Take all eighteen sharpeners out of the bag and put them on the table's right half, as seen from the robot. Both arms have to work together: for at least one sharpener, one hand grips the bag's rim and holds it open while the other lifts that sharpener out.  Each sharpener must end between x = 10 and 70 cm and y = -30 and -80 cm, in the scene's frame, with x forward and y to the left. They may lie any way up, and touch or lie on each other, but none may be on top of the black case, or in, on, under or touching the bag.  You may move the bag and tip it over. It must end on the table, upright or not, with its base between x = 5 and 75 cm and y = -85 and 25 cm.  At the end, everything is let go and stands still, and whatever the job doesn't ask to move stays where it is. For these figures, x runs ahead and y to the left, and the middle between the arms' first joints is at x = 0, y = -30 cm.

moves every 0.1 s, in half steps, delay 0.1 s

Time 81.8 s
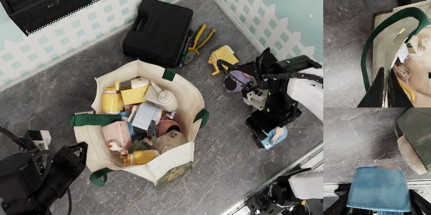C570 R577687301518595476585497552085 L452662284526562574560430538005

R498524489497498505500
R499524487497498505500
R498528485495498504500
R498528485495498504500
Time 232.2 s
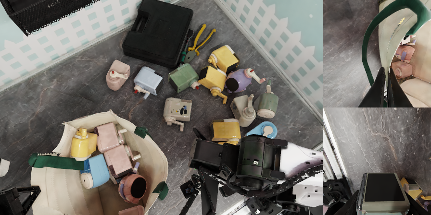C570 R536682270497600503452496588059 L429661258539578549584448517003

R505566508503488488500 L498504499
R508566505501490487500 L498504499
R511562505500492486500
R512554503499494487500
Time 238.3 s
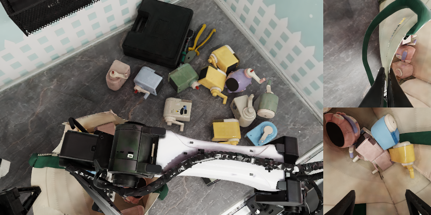C570 R469659280475594523407470522076 L429661258539578549584448517003

R422526512512486515500
R415528515512486515500
R428524513510488514500
R432520514510490514500
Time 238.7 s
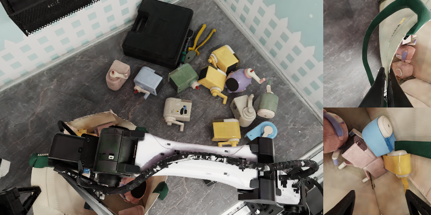C570 R462666280473593524406469515076 L429661258539578549584448517003

R439512514510492514500
R440506512509492513500
R445506512509494513500
R455506512508496510500
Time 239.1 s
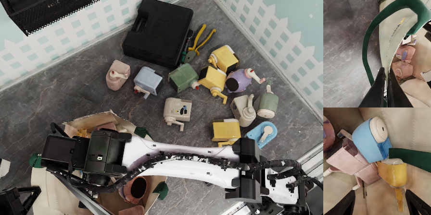C570 R455671281471592525406468509076 L429661258539578549584448517003

R462504511508496510500
R462500511507498511500
R464500513507498511500
R463498514507498511500
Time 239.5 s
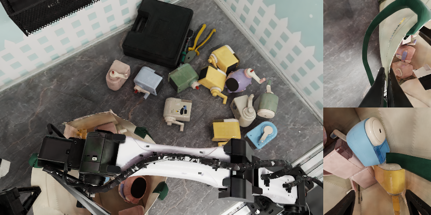C570 R453673282470592525406468507076 L429661258539578548584448517003

R463500514505500510500
R465496514505500510500
R472494511505500510500
R479492508505500508500
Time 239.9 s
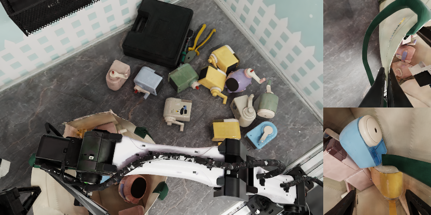C570 R451675283469592525406467506076 L429661258539578548584448517003

R480490506505502508500
R480490506505502508500
R484492506505502508500
R488496504504502505500
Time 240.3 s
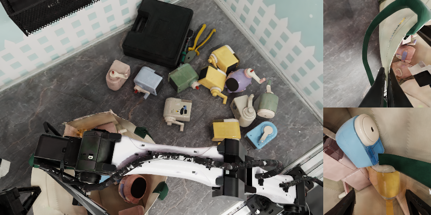C570 R450674283468591526406466505076 L429661258539578548584448517003

R489496502
R492498502
R493498500
R497498498
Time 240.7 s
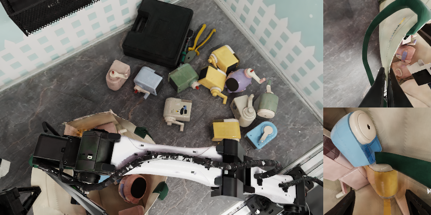C570 R449674284467590527407465505076 L429661258539578548584448517003

R497498498
hold
hold
hold
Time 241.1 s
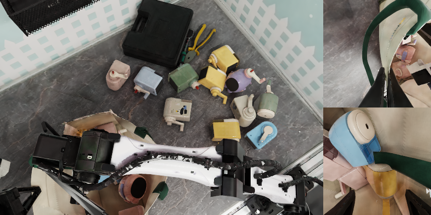C570 R448674284467590528407464505076 L429661258539578548584448517003

R493524512501494498507
R484550525500488496507
R477570528500488496500
R471584534499492497500 L504498500
R470574533 L508498503
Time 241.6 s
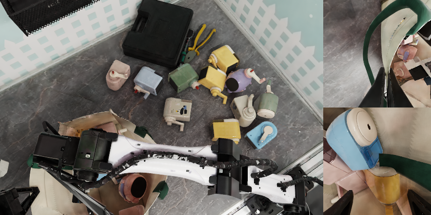C570 R448680286469591527405468502082 L428662257538579549584449517003

R467558526501496506500 L508498503
R473552521 L512496500
R476552520 L514496500502504494498
R479550518 L514496500503504495498
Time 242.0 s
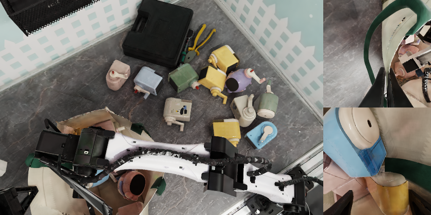C570 R445682287467591527406466501082 L427662258536579549584450519003

R482550517 L514496500502504494498
R482548517500498500494 L514496500502504494498
R485548516500498500494 L514496500502504494498
R485548516500498500488 L514496500503504495498
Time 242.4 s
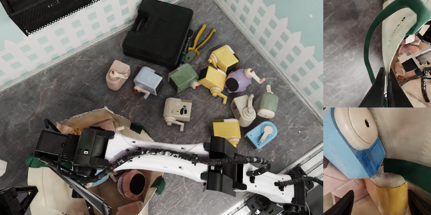C570 R445682287466590527406465501078 L427662258536579549584450519003

R490548515499498497488 L514496500503504495498
R493548515499498497488 L513496499502504497498
R499548513499498494488 L510496499
R501548513498498492488 L510496499
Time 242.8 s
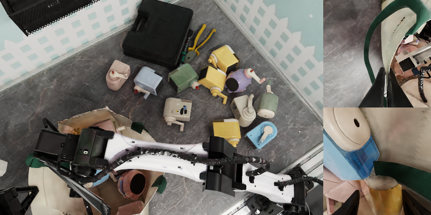C570 R442682288463589527408461500058 L427662258537579549584449519003

R507548511498498489488 L510496499
R511548512498498489488 L508498498
R512548510498500489488 L508498498
R512548510498500489494 L508498498
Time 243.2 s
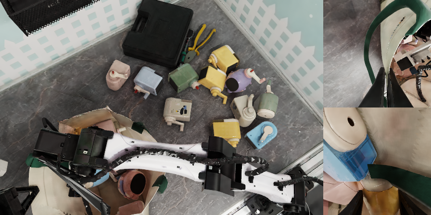C570 R442683288463589528408461499051 L427662258537579549583448519003

R510546511496500491494 L507498497
R513534506496500491494 L507498497
R516520501496502491504 L507498497
R521494492497502493500 L507498497
R527470484498502499500 L507498497
R531444477499500502500 L507498497
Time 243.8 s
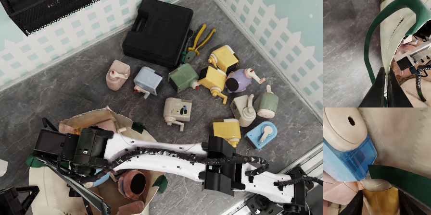C570 R442683288463589527408462499051 L428662258538578549583448519003

R536420469500500504500 L507498497
R528422475500502507500
R518428478501500510504 L492502497498500506498
R507430481500500512500 L487502499499498509498
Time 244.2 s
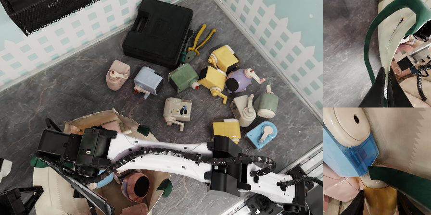C570 R446681287466590527406465500047 L431661258542576549582445516003

R503430483501500513504 L483502501499498509498
R501430484500500514500 L483502501499496509498
R501430484500500514500 L483502501499496509498
R500434486501500513500 L483502501500496507498
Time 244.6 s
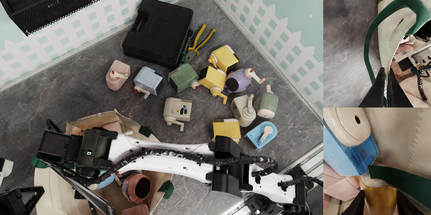C570 R446679286465590527407464500046 L431661257542577548582445516003

R501446491501500510500 L485502502500496507498
R501470498 L485502502500496504498
R502490504 L486502503
R501500506 L486502503
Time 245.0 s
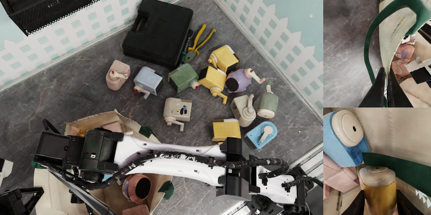C570 R446673284461588527409459500046 L430661257541577548583446516003

R501502506 L488502504
R500502504 L488502504
R500502504 L488500504
L488500504
R501504503 L491502504
R499506502 L492500505
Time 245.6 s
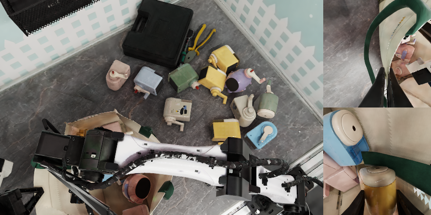C570 R446672284461588527409459500046 L430661257541577548583446516003

R500506500 L492500505
R500506500 L495500504
R500506500 L495500504
R500506500 L495500504
R500506500 L495500504
R500506500 L495500504
R500506500 L495500504
R500506500 L495500504
R500506500 L495500504
R500506500 L495500504
R500506500 L496500502
R500506500
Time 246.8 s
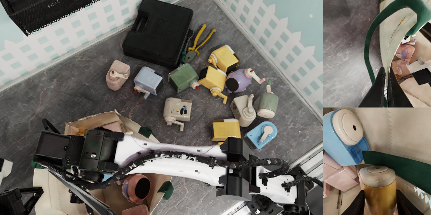C570 R446672284461588527409459500046 L430661257541578548583446516003

R500506500
R500506500
R500506500
R500506500
R500506500
R500506500
R500506500
R521500511492508502500
R541494521482518505500
R559482523473526509500
R562448525468532520500
R567444509466534521500
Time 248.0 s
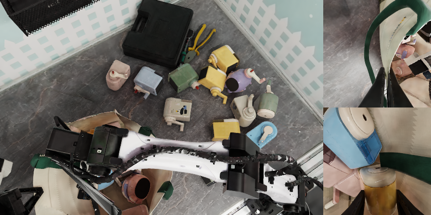C570 R452677287465590524408461510046 L430661257541578548583446517003

R570460494463534521504
R554474470463530521500
R540478464467526522500
R526480462471522520500
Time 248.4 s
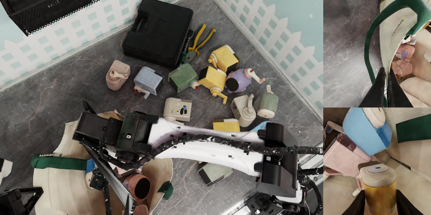C570 R465675289462591518415459533045 L430661257541578548583446517003

R524486466476518516500
R522490469478514512500
R519492470480512509500
R516494470481508507500
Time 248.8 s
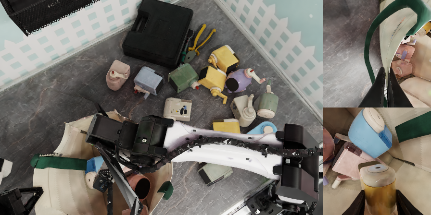C570 R468675287459590516421456543045 L430661257541578548583446517003

R516496470481506504500
R515502472485502502500
R513508473486500500500
R513510473487498499500
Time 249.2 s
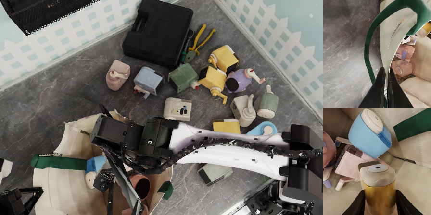C570 R469675286457589516424455547045 L430661257541578548583446517003

R513510473487498499500
R512512474488496497500
R512512474488496497523
R512512474486496496523
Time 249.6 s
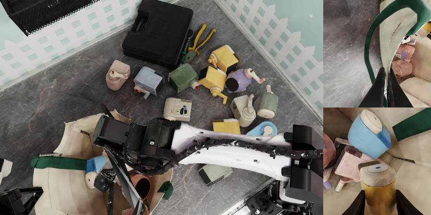C570 R470676286456588515425454548053 L430661257541578548583446516003

R511508476489496495514
R507502478489496498500
R507502481492498497500
R508502484492498497500
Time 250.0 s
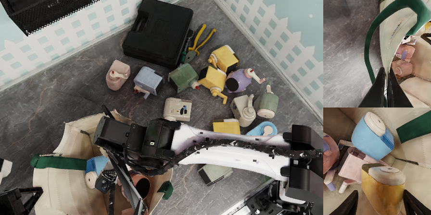C570 R470676285456589513425456549067 L430661257541578548583446517003

R509502486495498497500
R510502488496496495500
R508502491
R506500494
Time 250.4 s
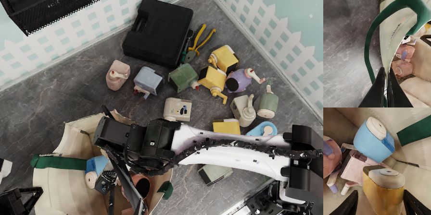C570 R470676284456589510425457550067 L430661257541578548583446516003

R507502497
R506500499
hold
hold
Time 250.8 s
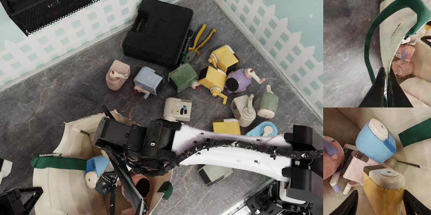C570 R470676283456589510424457550067 L430661257541578548583446516003

hold
hold
R496506507499504487509
R493510512495506473509
R484516518494510465500
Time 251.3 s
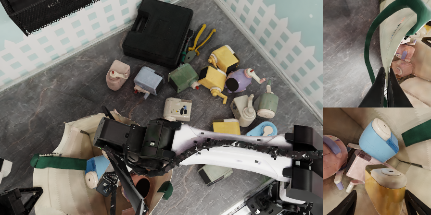C570 R471676282460591508422461550073 L430661257541578548583446516003

R481526523491512461500
R492532523492514460500
R499534523493514462500
R506536520495514466500
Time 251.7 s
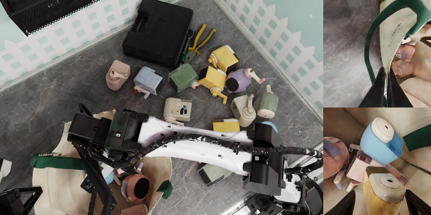C570 R467678283477597504418479552075 L430661257541578548583446517003

R509540520498514470500
R509532520498512480494
R506524520502510489494
R501516522503508495488
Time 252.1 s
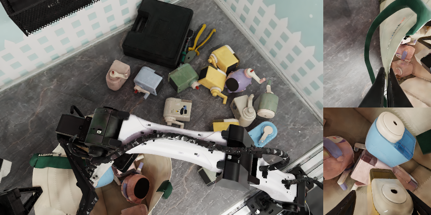C570 R468681283491600501417492555072 L430661257541578548583446517003

R496512521506508499488
R495512523504508500488
R492514523504506500488
R491514522504506500488
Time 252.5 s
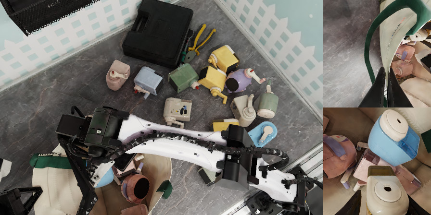C570 R469681283493600501417494556052 L430661258540578548583446517003

R492512521504504500488
R490510515506502502488
R491510514505502503488
R491508514503502502494
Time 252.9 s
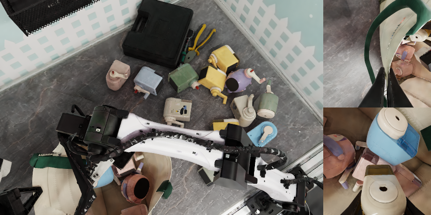C570 R469682283493600501418494557047 L430661258540578548583446517003

R494508513504502500494
R495498511504500500494
R495486511504500500504
R496466510504500505500
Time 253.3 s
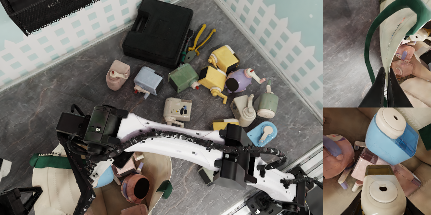C570 R468682284493600501419493558047 L430661258540578548583446517003

R501446506504500509500
R507424497504498517500
R505402496505498522500
R508404495503498521500
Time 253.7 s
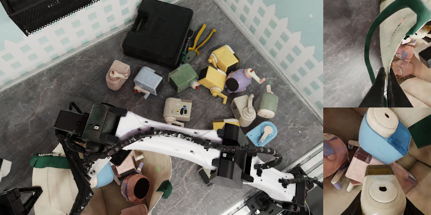C570 R466682286491600503419491558047 L430661258540578548583446517003

R509406494503498518500
R514418492503498514500
R517428492501498510500
R517428492501498510500
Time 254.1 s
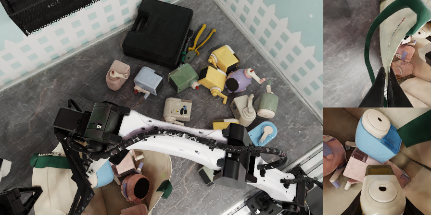C570 R465679286487599504420487558047 L430661258540578549583446517003

R517428492501498510500
R517430492501498510500
R519436493502498508500
R513454494
R500486496
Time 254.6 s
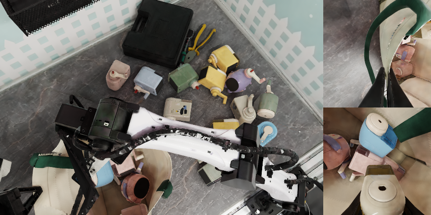C570 R468670286483598505420483558046 L430661258540577549583446517003

R490514496
R486522496
R486522496
R488522497
R489522498
R490518496
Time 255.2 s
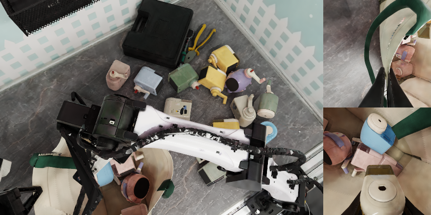C570 R468668286482598506420482558046 L430661258540577549583446517003

R495512497
R497504498
hold
hold
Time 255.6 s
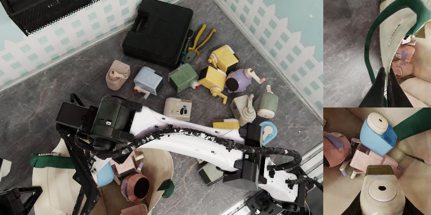C570 R468669286483598505420483558046 L430661258540577549583446517003

R507458481502510508500
R518416464506518516500
R536376459509526523500
R550338454510532530500
R545362469506526525500
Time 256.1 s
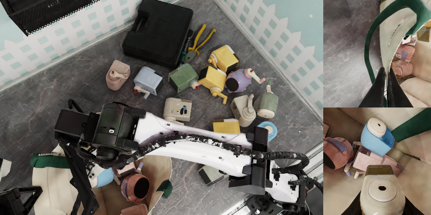C570 R469660280476597510426476562046 L430661258540577549583446517003

R564374493503530521500
R576388508502532520500
R586400521499532516500
R594404531498530518500
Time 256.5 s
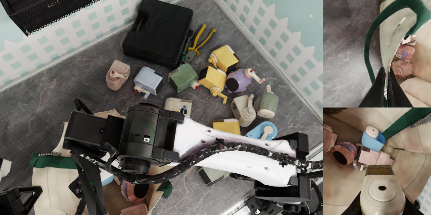C570 R475646278470594513434469569046 L430661258540577549583446517003

R596418542495530516500
R571450533496522510500
R565472532494520506500
R566486534492520502500
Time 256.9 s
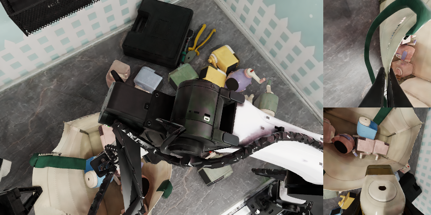C570 R488635286466592518446465577046 L430661258540577549583446517003

R577488544489522502500
R559476535491518506500
R561482531491516506500
R560496528490512505500
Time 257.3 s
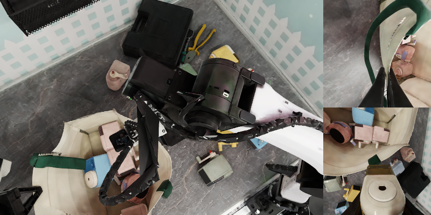C570 R497636294469594518454469583046 L430661258540577549583446517003

R569512537487514501500
R550500529492510505500
R543502529494510506500
R543508529492508505500
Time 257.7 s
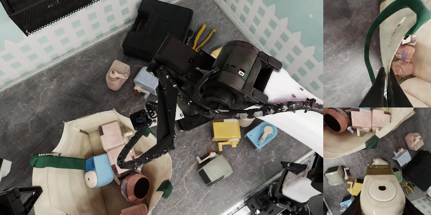C570 R506640301474596515461476589046 L430661258540577549583446517003

R553520536491510504500
R543508529493510503500
R540510527495508504500
R540514527495508504500
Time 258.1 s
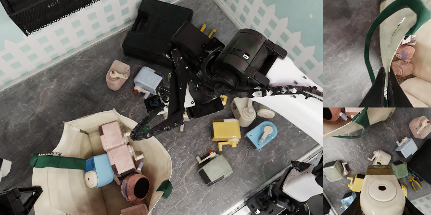C570 R514646308478597512467481592046 L430661258540577549583446517003

R550530534492510502500
R540518527494510501500
R536518525496508502500
R534522524494508501500
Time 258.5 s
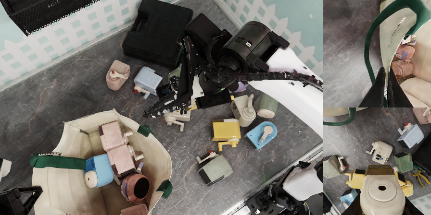C570 R521652314482598510472485595046 L430661258540577549583446517003

R545538531491512499500
R536524525496510500500
R530534524494510498500
R527548522493510496500
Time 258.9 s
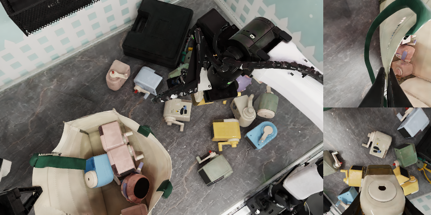C570 R527658319485599508479489597046 L430661258540577549583446517003

R533566526488514493500
R528552520490512494500
R518556516493514493500
R512562510493516493500
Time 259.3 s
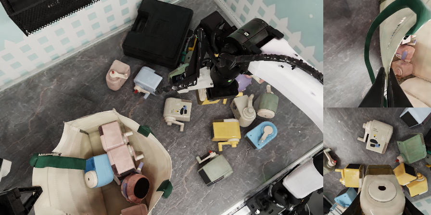C570 R531667324489599505484493599046 L430661258540577549583446517003

R517580511490520489500
R515562507492518490500
R513562506495514492500
R508556503499510497500
